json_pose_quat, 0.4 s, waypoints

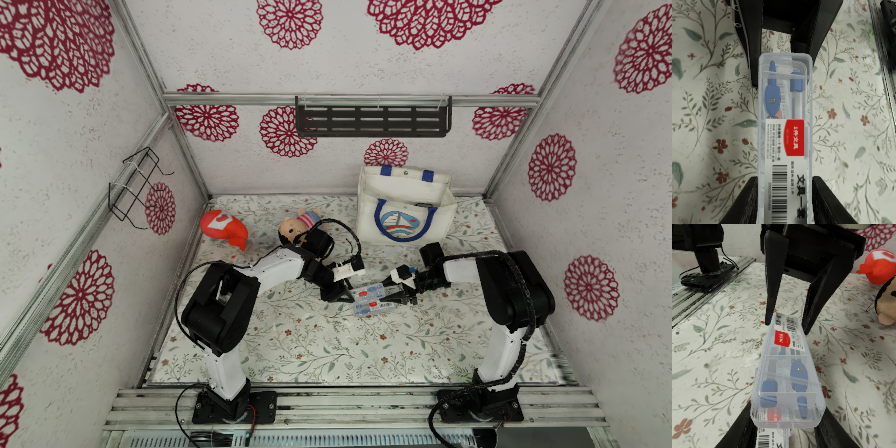R 282 -85 77, -12 95 -28, 99 14 5, 39. L 273 15 89, -11 -69 -72, -97 -8 23, 36. Camera -128 59 886, 64 -1 -77, -1 -100 0
{"right": {"position": [0.282, -0.085, 0.077], "rotation": [0.438, -0.512, -0.616, -0.408], "gripper": 0.039}, "left": {"position": [0.273, 0.015, 0.089], "rotation": [0.323, 0.709, -0.596, 0.195], "gripper": 0.036}}

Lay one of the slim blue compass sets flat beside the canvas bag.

{"right": {"position": [0.282, -0.085, 0.078], "rotation": [0.446, -0.512, -0.611, -0.407], "gripper": 0.000}, "left": {"position": [0.277, 0.017, 0.093], "rotation": [0.404, 0.709, -0.565, 0.119], "gripper": 0.000}}
